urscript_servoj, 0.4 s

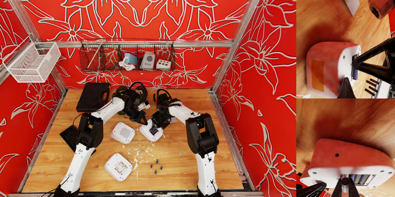R joints 22 122 93 -50 -24 65, 391 -84 56, 1 43 -90, -66 -67 -33, 9. L joints -27 145 126 -63 44 5, 407 -34 66, -22 -68 -70, -50 -54 68, 0. Camera -110 -45 873, 67 0 -75, 0 -100 0
servoj([0.3764, 2.1371, 1.6153, -0.8667, -0.4209, 1.1286]) # right
rq_move(230) # right
servoj([-0.4672, 2.5259, 2.2075, -1.1057, 0.7721, 0.0934]) # left
rq_move(255) # left

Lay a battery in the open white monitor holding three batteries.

rq_move(200) # right
servoj([-0.4669, 2.5530, 2.1991, -1.1043, 0.7210, 0.0919]) # left
